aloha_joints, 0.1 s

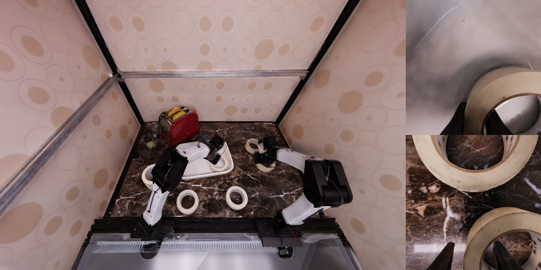R joints 1 98 55 -25 1 2, 364 -305 36, 35 -1 -94, -3 -100 0, 44. L joints -40 125 91 -36 -1 -1, 377 -9 26, 26 -20 -94, -62 -78 0, 24. Camera -56 65 797, 64 -1 -77, -1 -100 0
[-0.699, 2.188, 1.591, -0.635, -0.016, -0.025, 0.27, 0.017, 1.719, 0.957, -0.442, 0.020, 0.028, 0.49]

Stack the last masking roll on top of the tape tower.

[-0.697, 2.153, 1.638, -0.717, -0.010, -0.025, 0.09, 0.070, 1.648, 1.113, -0.709, 0.034, 0.069, 0.49]
